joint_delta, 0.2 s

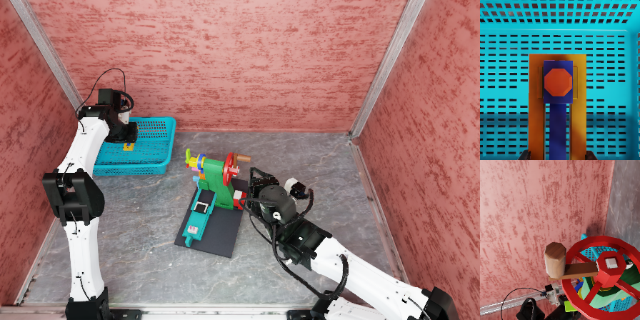R joints 46 61 45 0 27 105, 305 -106 282, 93 28 -23, -26 5 -97, 36. L joints 3 135 137 -62 0 0, 567 330 156, 48 3 -88, 4 -100 -1, 32. Camera -123 -66 882, 63 -1 -78, 0 -100 1

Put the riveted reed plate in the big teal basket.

R500500500500500500501 L505583592485509501495
